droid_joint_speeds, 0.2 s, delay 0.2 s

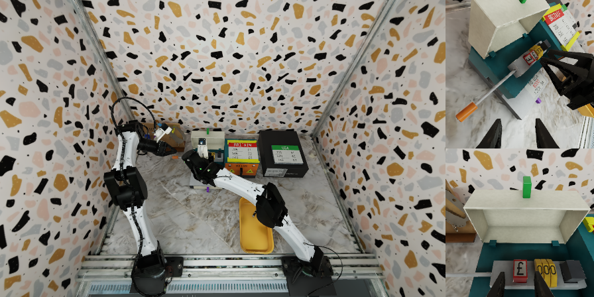R joints 55 141 129 -27 49 32, 460 132 177, 91 -2 -41, -2 -100 0, 30. L joints 14 126 123 -85 53 47, 450 281 208, 22 -77 -59, -62 -58 52, 35. Camera -100 59 905, 63 -2 -78, -1 -100 2

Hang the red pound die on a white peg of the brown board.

[-0.04, 0.09, -0.01, 0.13, -0.01, -0.04, 0.68, 0.00, 0.00, 0.00, 0.00, 0.00, 0.00, 0.62]
